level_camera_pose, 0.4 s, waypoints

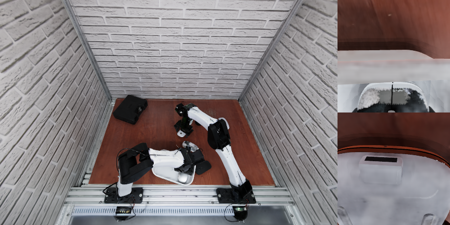R 116 866 505, -10 98 -14, 79 -1 -62, 79. L 112 852 251, 12 98 13, 95 -8 -29, 55. Camera 882, 2 78 63, 100 -2 0
R529717376490598486579499438079 L528713313512598513595492471055

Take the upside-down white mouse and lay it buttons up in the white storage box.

R529716377488598487579501439080 L529715314514598514595491470040
